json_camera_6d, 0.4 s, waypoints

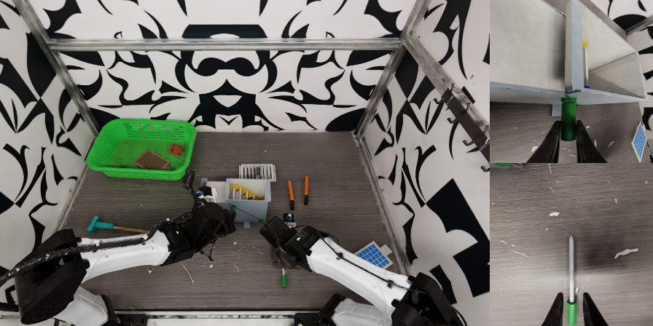R 122 283 824, 2 38 92, 100 3 -3, 17. L -42 161 847, 45 -17 88, 81 -35 -47, 14. Camera 884, 1 -62 -79
{"right": {"position": [0.122, 0.283, 0.824], "rotation": [0.039, -0.923, 0.382, 0.999, 0.030, -0.030], "gripper": 0.017}, "left": {"position": [-0.042, 0.161, 0.847], "rotation": [-0.385, -0.923, 0.021, 0.809, -0.348, -0.475], "gripper": 0.014}}

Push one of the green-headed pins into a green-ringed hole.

{"right": {"position": [0.122, 0.283, 0.824], "rotation": [0.040, -0.923, 0.384, 0.999, 0.029, -0.033], "gripper": 0.028}, "left": {"position": [-0.042, 0.160, 0.847], "rotation": [-0.385, -0.923, 0.023, 0.807, -0.348, -0.477], "gripper": 0.034}}
